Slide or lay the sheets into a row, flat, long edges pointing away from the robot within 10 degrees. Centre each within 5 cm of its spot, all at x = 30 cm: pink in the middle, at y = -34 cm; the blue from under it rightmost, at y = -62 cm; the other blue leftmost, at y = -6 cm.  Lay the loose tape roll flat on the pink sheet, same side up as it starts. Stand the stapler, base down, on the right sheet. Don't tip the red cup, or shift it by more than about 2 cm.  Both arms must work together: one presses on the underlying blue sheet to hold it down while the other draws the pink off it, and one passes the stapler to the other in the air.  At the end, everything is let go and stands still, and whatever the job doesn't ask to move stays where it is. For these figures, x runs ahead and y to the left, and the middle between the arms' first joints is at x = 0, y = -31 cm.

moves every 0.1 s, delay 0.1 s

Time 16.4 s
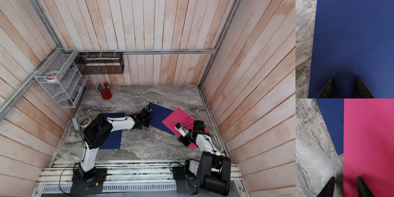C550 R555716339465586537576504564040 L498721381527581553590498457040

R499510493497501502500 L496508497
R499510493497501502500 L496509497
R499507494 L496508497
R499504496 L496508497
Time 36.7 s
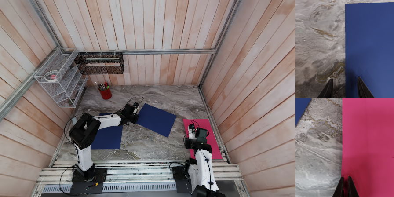C550 R568713335499586551600504495008 L474718388527580553590500456040

L499512492496502501500
L499509495497502501500
L500505497
L499505497499501500460
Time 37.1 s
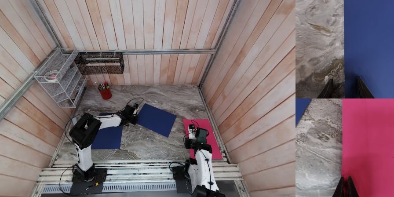C550 R568713335499586551600504495008 L474721387527581551589499455040

L499504497499500500460
L497505497499500502483
L497504497498499502492
L497504497498500502492
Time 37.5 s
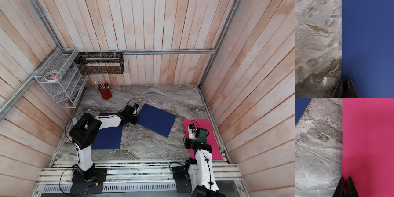C550 R568713335499586551600504495008 L474721387529581552589498454009

L497504497498500502492
L498504497
L498503497
L498503497
L498503497
L498503497
L498503498
L499502498
L499502499
L499502499
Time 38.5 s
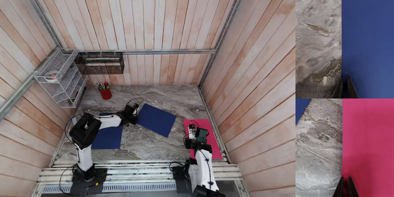C550 R568713335499586551600504495008 L474721387528581551589498454009

L499502499
L499502499
hold
L499502499
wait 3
R500497500 L499486499
R500495500 L499471499
R500494500 L499470500
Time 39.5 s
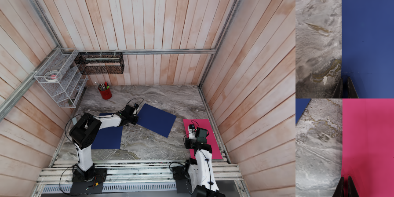C550 R568713335499586551600504495008 L474721386528582550589499454009

R500494500 L500472501
R501494500 L503474504504499497492
R493494502 L501473517506499496492
R485494504 L498472527507499495492
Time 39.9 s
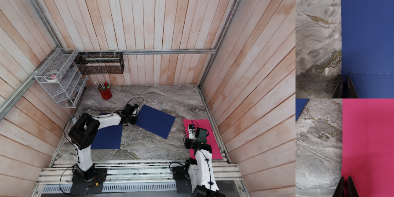C550 R568713335499586551600504495008 L472721384524586545589500454009

R474494505 L494472541507498495492
R471495505500504500492 L492472553508498494492
R482495504500506500492 L499472547510499493492
R483495505501509500492 L500471546510500493492
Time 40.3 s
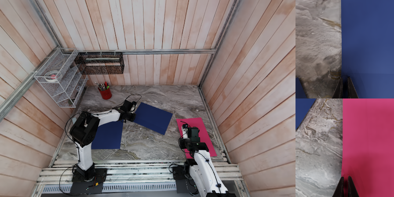C550 R557713335494587549600505505008 L467721391520588544590501457009

R480493507502510500492 L500471548510501493492
R481492508503507500492 L504470545510501492492
R478490511504509500492 L499470549511500492492
R475489513505510500492 L498470550510500493492
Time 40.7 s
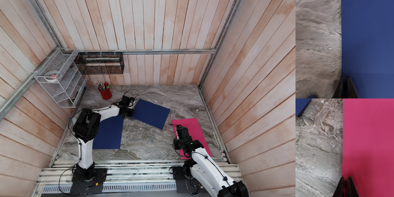C550 R549715334494588547600504504008 L463721400519588544591500459009

R477489512505508500492 L502470545511500493492
R475488513506509501492 L501469546511500493492
R472488513506510501492 L500469545510500494492
R475488512506507502492 L503468541511500493492
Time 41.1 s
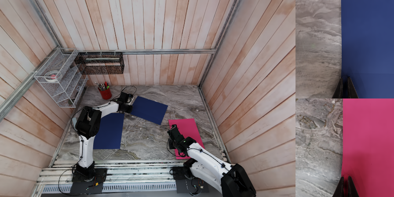C550 R541715334497589546600502502008 L460721409519588544592500460009

R471489513506507502492 L501468542511499494492
R470490512506508502492 L500469540511499494492
R473489511506506501492 L504469538511500494492
R469489512506506502492 L503469538511500494492
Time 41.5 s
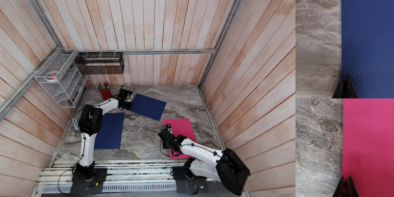C550 R530715335498589546600501502008 L458720416518588544592500462009

R467489512505506502492 L502469538511499494492
R473491511504505501492 L504468535511499493492
R469490512504505502492 L503468534512499494492
R468491512505505501492 L503469533511499494492
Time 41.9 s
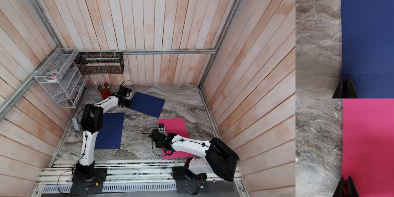C550 R520714336497588547600502501008 L456720421517588544593500464009

R473492510504504500492 L505468532512500494492
R470493511504504500492 L504468532512499494492
R469492512504504500492 L503469531511499494492
R475493511504503499492 L505468530512499494492
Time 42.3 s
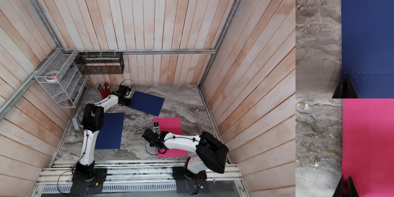C550 R510713338497588548600504500008 L455720424517588544594500465009

R472494511503503499492 L505471530512499494492
R471495512503504498492 L505474528512499494492
R476496511503503498492 L506474528512499494492
R473496512503503498492 L505474528512499494492
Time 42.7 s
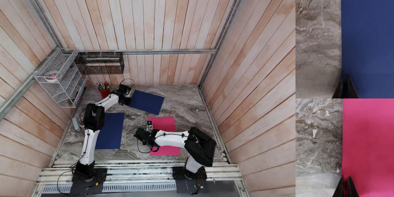C550 R499712341496587549600505499008 L455721427516588544594500465009

R473496513502503498492 L505475528512499494492
R477497512502503498492 L504475526512499494492
R474498513502502498492 L504477525511499494492
R473499513502502497492 L504480525511499494492
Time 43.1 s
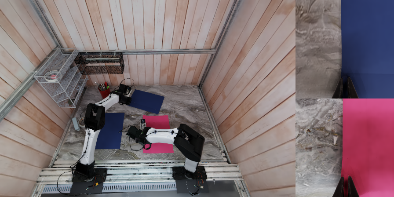C550 R489712343496587549600506498008 L455721428516588545594500465009

R478499512502502497492 L504480525511498494492
R477500512503502497492 L504482524511498495492
R479500512503502496492 L504483523511498495492
R478501513502502496492 L505484523511498494492
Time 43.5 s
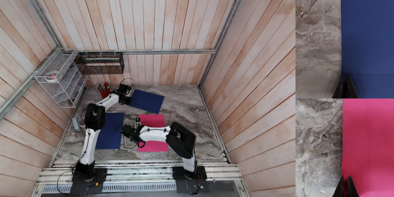C550 R479712346496587549600506498008 L455721429517588545594500466009

R481501512502502496492 L505485523511498494492
R488501510502502496492 L505485522510498494492
R491501509502502496492 L505486521510498495492
R493501508502502496492 L505486520510498495492
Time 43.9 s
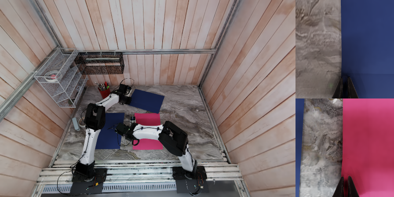C550 R472712349495587550600507497008 L455721430517587546594500466009

R495501507502502496492 L505487520510498495492
R496501507502502496492 L505487520510498495492
R499501506502501496492 L504487519509498495492
R499501506502501496492 L504488519509499495492
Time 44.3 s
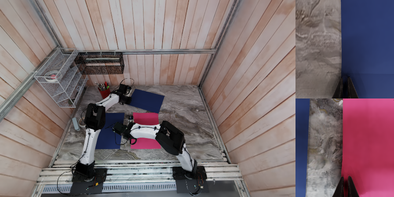C550 R468713351496587549600507497008 L455721430517587547594500466009

R498502506502501495492 L504488518509499495492
R497502506502501496492 L504489517508499495492
R499502505502501496492 L503489514507499496492
R503501504502501496492 L502489511506499497492
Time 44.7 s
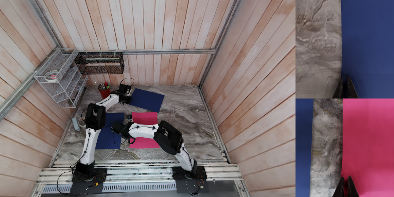C550 R466713352496587549600507497008 L455721432518585549594499467009

R503501504502501496492 L502489510505500498492
R503501504502501496492 L502489509505500498492
R503501504502501496492 L502490508505500498492
R504501504502501496492 L502490506504500498492
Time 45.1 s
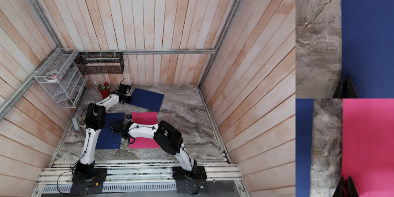C550 R466713352496587549600506497008 L456721433518584551595499468009

R504501503502501497492 L502491504503500499492
R503500502501501498492 L502493502
R502500501 L502494501
L502495500
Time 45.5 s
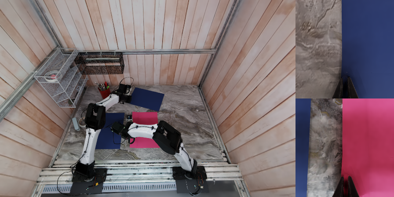C550 R467713353499586551600503496008 L456720434519583553595499468009

L502495500
L501495500
L501495500
L502495500
L501495500
L501495500
L501496500
L501495500
L500496500
L500496501
L500496501
L500496501
R500500500500500500518 L500496501500500500518
R500500500500500500518 L500496500500500500518
R500500500500500500515 L500496500500500500515
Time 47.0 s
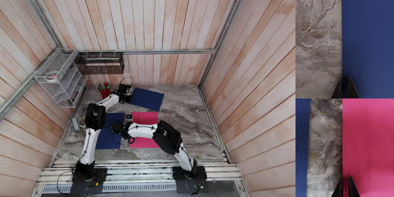C550 R467713353499586551600503496018 L456720435519583553595499468018

L500496501
L500496501
L501496501
R500487500 L500486500
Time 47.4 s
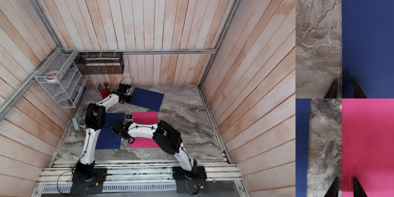C550 R467713353499586551600503496025 L456719435519583553595499468026

R500475500 L500475500
R502465509501495500514 L490465492500498500514
R504459517502490501514 L480460483501496500514
R509467524502485501508 L469475473499494500508
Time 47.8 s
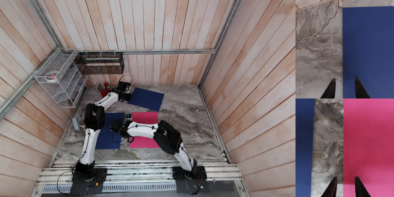C550 R466710353500586551600503496031 L456714435519583553595499468032

R510473529502483502500 L461495470498492501500
R509483529502481502500 L457513470496491501500
R503491517501484501500 L470520481497493501500
R500494515501482502500 L472516483499494501500
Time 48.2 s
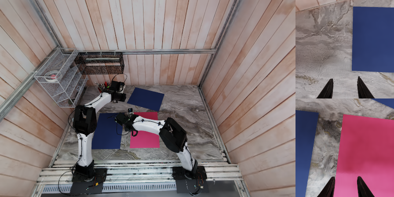C550 R471705362495586551600501509039 L445704424516583553597498474040

R499492519501481504500 L471509483501493501500
R501492523502479504500 L464506477501492501500
R500488520502484505500 L470502486502493501500
R499485521503483506500 L469503487502493501500
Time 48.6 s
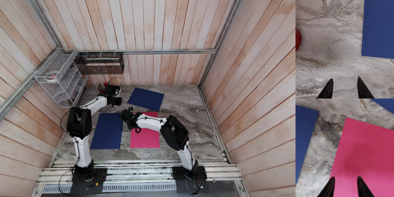C550 R472708366490587549598499522039 L438707417514584552598497479040

R497485520503481506500 L469507484501493501500
R498486523503479506500 L463512475499492501500
R498486518503484506500 L471510482500493501500
R499487519503483506500 L471508483501493501500
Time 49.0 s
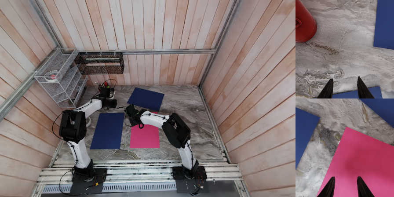C550 R474708374481586547593501536039 L427706410510584553599497486040

R498489519503481506500 L471508481501493501500
R499490522503479506500 L464511474499492502500
R498491517503483505500 L470509481499493502500
R498492519503483505500 L470509482500494502500
